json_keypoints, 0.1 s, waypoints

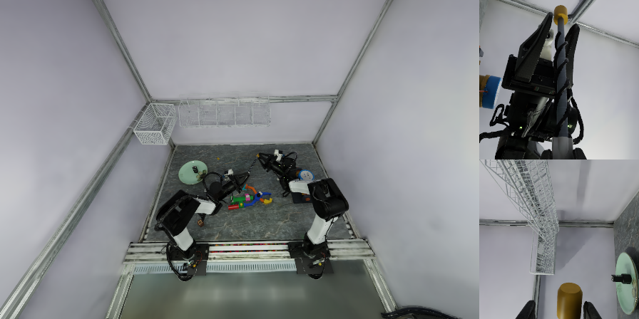R 450 -85 213, 67 74 6, 1 7 -100, 32. L 321 1 210, 55 -82 15, 18 30 94, 13. Camera -108 38 889, 62 0 -78, -2 -100 -1
{"right": {"points": [368.5, -173.7, 205.4, 449.2, -87.3, 238.6, 449.8, -83.6, 187.0]}, "left": {"points": [255.4, 100.0, 191.5, 324.4, 6.4, 225.4, 318.3, -3.5, 194.5]}}

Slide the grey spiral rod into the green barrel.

{"right": {"points": [347.4, -194.9, 199.2, 426.8, -105.6, 227.9, 428.4, -105.8, 174.8]}, "left": {"points": [255.6, 99.6, 191.9, 323.4, 4.1, 219.9, 319.8, -1.9, 201.1]}}
